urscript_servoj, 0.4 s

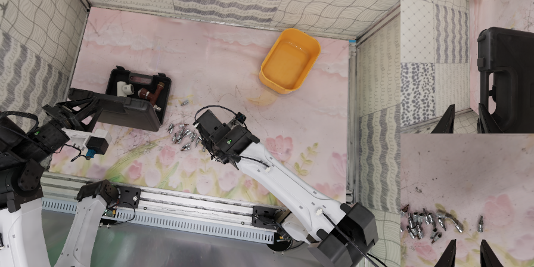R joints 51 100 74 -56 2 79, 221 -41 80, 11 9 -99, -47 -87 -13, 27. L joints 23 43 51 -43 45 106, 251 285 274, 81 -43 -41, -45 1 -90, 31. Camera 140 3 738, 17 2 -99, 14 -99 0
servoj([0.8943, 1.7376, 1.2864, -0.9706, 0.0381, 1.3865]) # right
rq_move(177) # right
servoj([0.4023, 0.7532, 0.8844, -0.7427, 0.7810, 1.8488]) # left
rq_move(168) # left

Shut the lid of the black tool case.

servoj([0.9253, 1.7774, 1.2618, -1.0531, 0.0119, 1.4623]) # right
rq_move(179) # right
servoj([0.6136, 0.5082, 0.4883, -0.2610, 1.0737, 1.7928]) # left
rq_move(170) # left
